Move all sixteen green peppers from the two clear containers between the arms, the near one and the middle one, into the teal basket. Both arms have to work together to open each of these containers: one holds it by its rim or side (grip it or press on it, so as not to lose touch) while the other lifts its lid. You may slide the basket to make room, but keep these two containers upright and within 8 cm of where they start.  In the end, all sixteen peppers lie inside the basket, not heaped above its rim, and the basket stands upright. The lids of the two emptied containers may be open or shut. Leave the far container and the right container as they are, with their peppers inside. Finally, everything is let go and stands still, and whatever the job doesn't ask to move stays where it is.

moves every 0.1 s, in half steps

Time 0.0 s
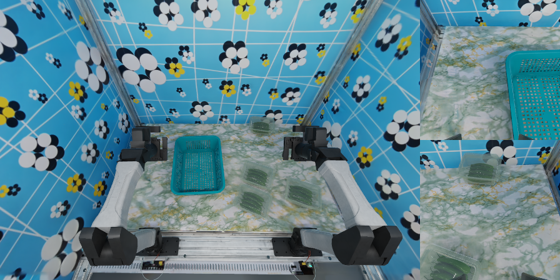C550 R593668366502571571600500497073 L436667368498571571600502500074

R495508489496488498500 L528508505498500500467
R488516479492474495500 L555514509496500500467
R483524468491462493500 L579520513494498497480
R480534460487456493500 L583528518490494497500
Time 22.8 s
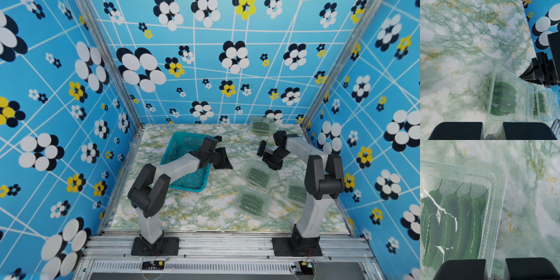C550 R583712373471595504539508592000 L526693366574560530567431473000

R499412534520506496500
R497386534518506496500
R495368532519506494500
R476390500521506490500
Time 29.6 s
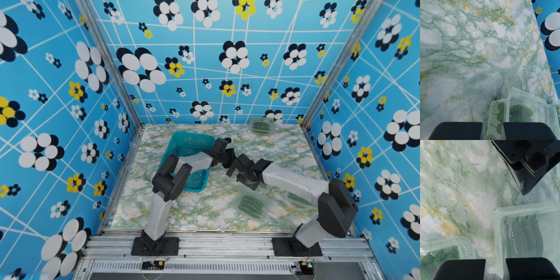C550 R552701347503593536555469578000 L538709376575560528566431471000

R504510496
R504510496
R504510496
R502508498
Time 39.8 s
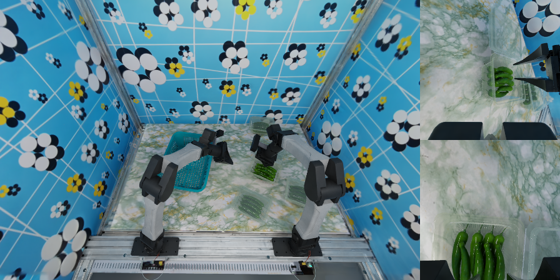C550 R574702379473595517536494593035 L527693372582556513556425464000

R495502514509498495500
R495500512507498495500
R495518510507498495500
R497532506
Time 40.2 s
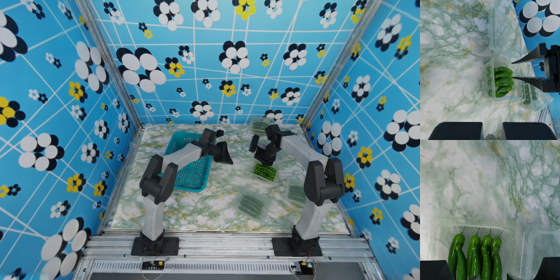C550 R573703380474595519535491593035 L527693372582556513556425464000

R500532504
R501530506
R499524512
R499522510
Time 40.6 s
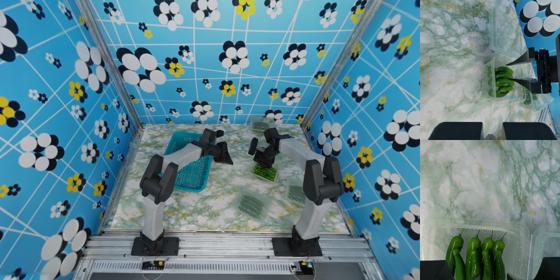C550 R573708380475595519535490593035 L527694372582556513556425464000

R499518506
R500516504
R500516504
R500516504
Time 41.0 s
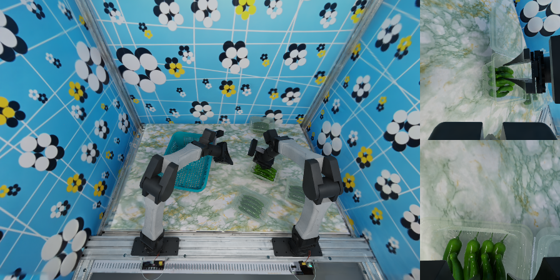C550 R573711380475595520535489593035 L527694372582556513556425464000

R500518504
R500518502
R500516500
R500510500
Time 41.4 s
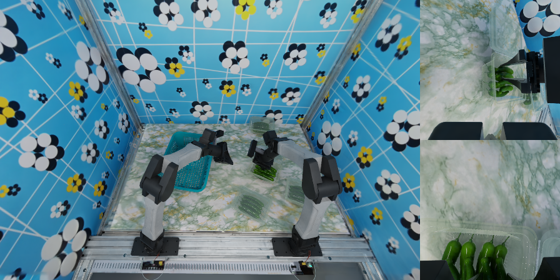C550 R573713380475595520535489593035 L527694373582556513556425464000

R500504500500500500495
R500502500500500500495
R500502500500500500490
R500502500498500500490
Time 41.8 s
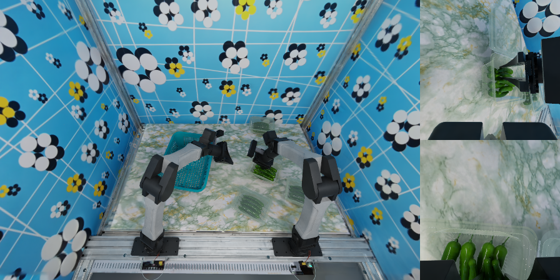C550 R573713381475595521535489593025 L527693373582555513556426464000

R500502500498500500495
R500502500498500500490
R500502500498500500495
R500502500498500500495
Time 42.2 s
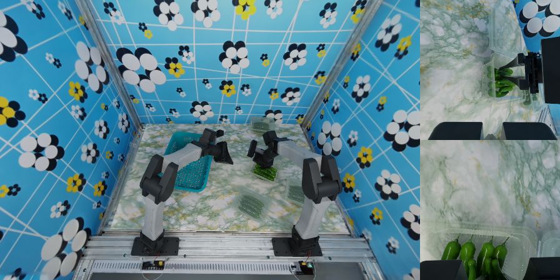C550 R573713381475595521535489593020 L527693373582555513556426464000

R500502500498500500490
R500502500498500500495
R500502500500500502495
R500502500500500502495
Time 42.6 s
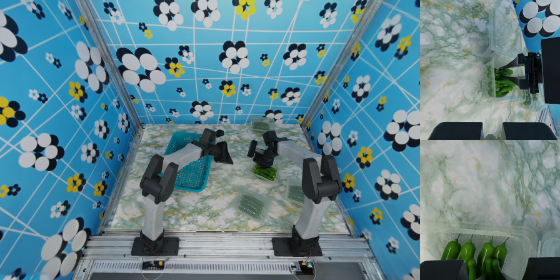C550 R573713381475595520535489593019 L527693373582556513556426464000

R500502500500500500505
R496472496 L480494480510500505500
R493442491 L459490462517502508500
R493440491 L460490458517502508500
R485418491 L449474447523504508500
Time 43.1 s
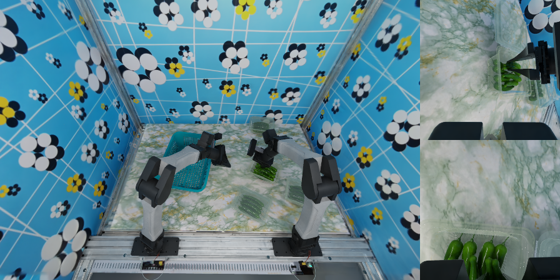C550 R573710381475595519534490593019 L523695369580558515559429462000

R481402484 L447464447529506507500
R483408484 L452470453526506506500
R469402483505504507500 L448472451527506509500
R458400478505504511500 L443478446531506511500
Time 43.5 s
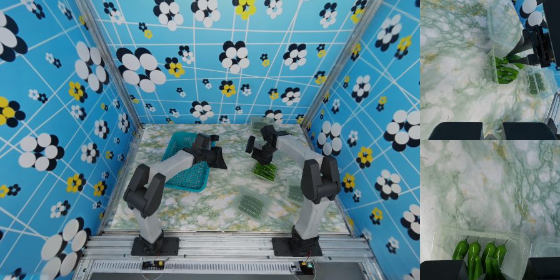C550 R569704380475595517532492594019 L517691363579558520560435453000

R440394476507504515500 L428484429531506515500
R426392479508502517500 L425480427533506515500
R418396476510502521500 L424478429535506515500
R416400476508502523500 L423488424533506517500
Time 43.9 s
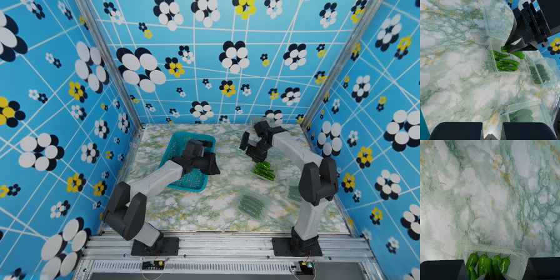C550 R560696380472594517531492595019 L509686355577558528562445444000

R416404474506504525500 L421498420528506519500
R416402474506504525500 L419504418526506521500
R414406474506504527500 L417508418524506522500
R414412472504504526500 L417510416524506522500
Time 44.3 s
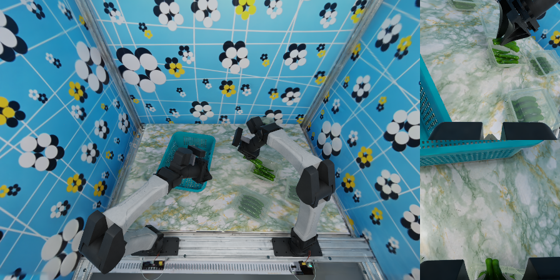C550 R547688379465592519530491595019 L499681346574555538563459434000

R412420472502502526500 L418514414522506524500
R412426472502502524500 L416518414520506524500
R410438472500502524500 L416524414520506526500
R408452471498502524500 L416528412518506526500
